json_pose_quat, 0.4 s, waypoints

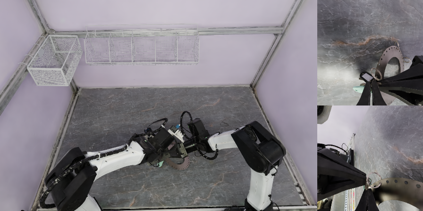R 250 14 68, -23 92 -32, 53 -16 -83, 2. L 247 46 81, 37 -21 -91, 25 -91 32, 2. Camera -119 62 871, 64 -1 -77, -2 -100 0
{"right": {"position": [0.250, 0.014, 0.068], "rotation": [0.577, -0.758, -0.295, -0.072], "gripper": 0.002}, "left": {"position": [0.247, 0.046, 0.081], "rotation": [0.137, 0.964, 0.155, 0.169], "gripper": 0.002}}

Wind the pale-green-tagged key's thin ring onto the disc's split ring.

{"right": {"position": [0.248, 0.014, 0.069], "rotation": [0.580, -0.757, -0.295, -0.067], "gripper": 0.000}, "left": {"position": [0.246, 0.046, 0.082], "rotation": [0.119, 0.947, 0.166, 0.246], "gripper": 0.000}}
